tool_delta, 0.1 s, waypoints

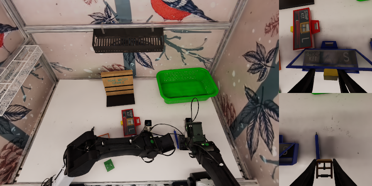R 229 804 339, 0 86 51, 100 1 -1, 38. L 27 806 336, -6 82 57, 100 6 1, 52. Camera 876, -1 77 63, 100 1 0

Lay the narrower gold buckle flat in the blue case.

R501500500500500500462 L520507510496465501502
